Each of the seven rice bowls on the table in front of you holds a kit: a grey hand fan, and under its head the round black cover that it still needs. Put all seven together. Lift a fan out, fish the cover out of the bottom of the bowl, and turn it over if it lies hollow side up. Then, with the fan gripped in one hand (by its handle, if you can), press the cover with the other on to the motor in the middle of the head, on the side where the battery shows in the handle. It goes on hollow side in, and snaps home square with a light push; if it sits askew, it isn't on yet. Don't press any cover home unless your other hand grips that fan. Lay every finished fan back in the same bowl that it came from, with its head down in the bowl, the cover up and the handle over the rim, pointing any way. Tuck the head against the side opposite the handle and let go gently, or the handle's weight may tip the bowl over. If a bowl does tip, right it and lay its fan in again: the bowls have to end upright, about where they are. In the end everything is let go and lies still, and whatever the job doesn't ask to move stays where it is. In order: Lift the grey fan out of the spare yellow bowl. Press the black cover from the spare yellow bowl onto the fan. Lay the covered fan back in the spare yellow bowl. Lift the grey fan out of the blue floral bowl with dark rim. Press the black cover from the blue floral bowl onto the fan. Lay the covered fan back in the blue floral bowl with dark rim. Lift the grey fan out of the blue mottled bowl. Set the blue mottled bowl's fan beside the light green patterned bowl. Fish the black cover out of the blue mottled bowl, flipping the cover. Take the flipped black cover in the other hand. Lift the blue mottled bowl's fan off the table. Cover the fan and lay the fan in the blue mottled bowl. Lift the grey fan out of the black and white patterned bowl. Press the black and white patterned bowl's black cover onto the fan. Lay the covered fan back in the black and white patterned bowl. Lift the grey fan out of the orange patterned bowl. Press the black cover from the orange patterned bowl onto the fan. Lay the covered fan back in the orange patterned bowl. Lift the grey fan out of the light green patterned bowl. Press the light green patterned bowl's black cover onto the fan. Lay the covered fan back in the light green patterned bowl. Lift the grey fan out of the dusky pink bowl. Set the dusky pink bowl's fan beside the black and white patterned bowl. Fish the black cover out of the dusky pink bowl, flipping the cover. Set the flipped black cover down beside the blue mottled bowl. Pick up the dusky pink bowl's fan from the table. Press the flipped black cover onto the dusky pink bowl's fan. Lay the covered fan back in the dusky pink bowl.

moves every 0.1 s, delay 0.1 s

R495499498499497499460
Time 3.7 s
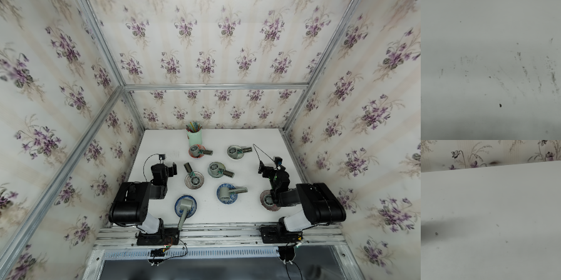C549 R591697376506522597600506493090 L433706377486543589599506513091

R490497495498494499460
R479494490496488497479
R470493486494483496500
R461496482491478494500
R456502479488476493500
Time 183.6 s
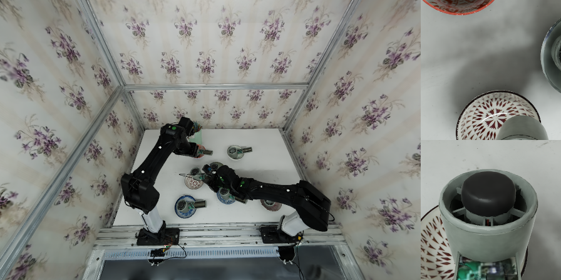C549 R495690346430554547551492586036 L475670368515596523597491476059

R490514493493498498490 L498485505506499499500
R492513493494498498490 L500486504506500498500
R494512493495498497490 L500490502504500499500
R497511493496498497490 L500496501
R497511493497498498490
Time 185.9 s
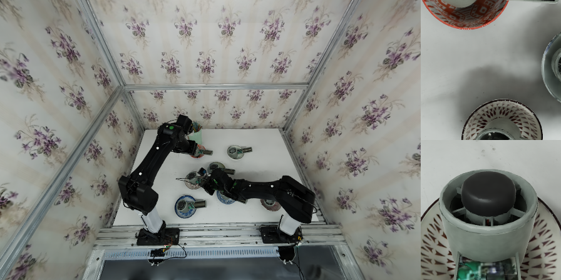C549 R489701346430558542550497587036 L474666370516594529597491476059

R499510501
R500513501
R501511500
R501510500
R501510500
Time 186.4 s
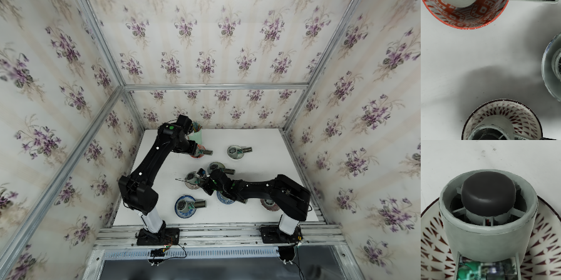C549 R488704346429557542550497587036 L474666370516594529597491476059

R502509499
R503508499
R503505498
R503505498
R504506498
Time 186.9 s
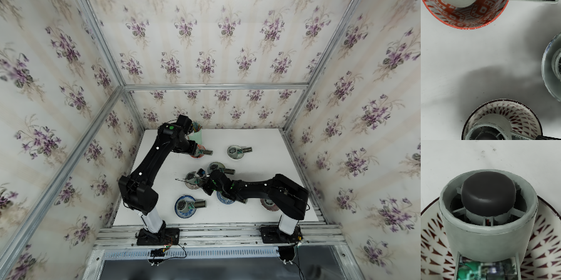C549 R487704347429556543550497587036 L474666370516594529597491476059

R504506498
R503505498
R502503499
hold
hold
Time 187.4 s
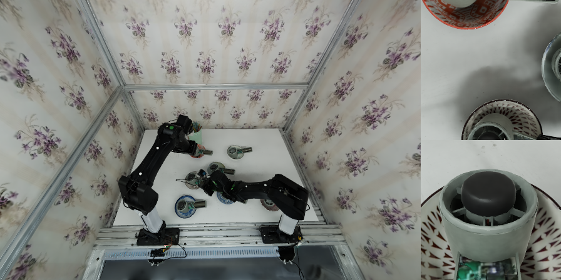C549 R488706346429556543550497587036 L474666370516594529597491476059

hold
hold
R500501500500500500515
R500501500500500500515
R500501500500500500514
R502504499
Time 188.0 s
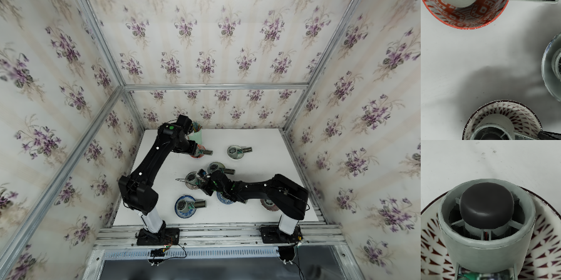C549 R487704347428554543550497587049 L474666370516594529597491476059

R503506498499500497500
R504506498499500497500
R503506498499500497500
R503506498
R506496497
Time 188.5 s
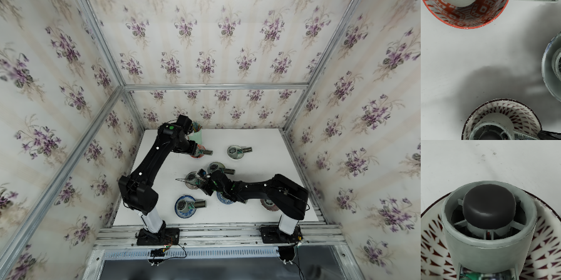C549 R487705347428554543550497587049 L474666370516594529597491476059

R508485495
R514464498
R517442502501499502500
R514442517502498503500
R510453533502497502500
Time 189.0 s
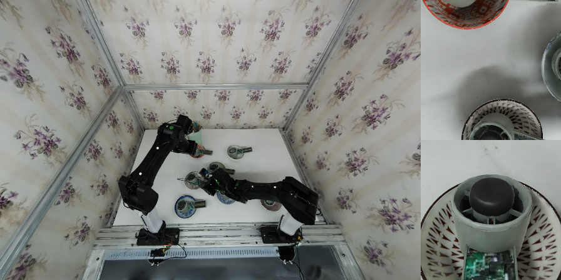C549 R491697345429557541549498587049 L474666370516594529597491476059

R507468541501495500500
R505482529500495499500
R503490527499493499500
R502493530499492499500
R502489539500492500500
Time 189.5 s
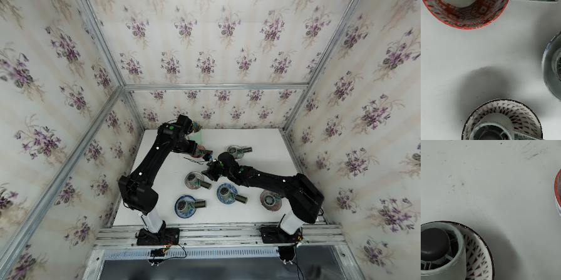C549 R494687359427555540548499588049 L474666370516594529597491476059

R502487533501494501500
R502488531501494501500
R501491532501493501500
R501492540501492501500
R504493534501494501500
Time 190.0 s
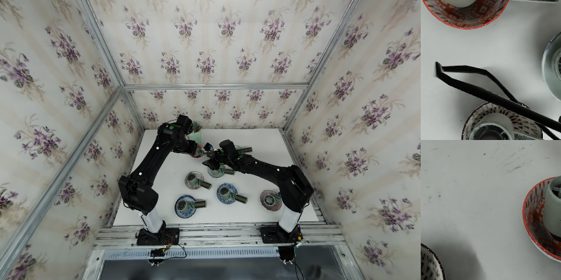C549 R495685374425556536543500590049 L474666370516594529597491476059

R505496533501494501500
R503499533501493501500
R501499535501492502500
R502505533501493501500
R503508527501494501500
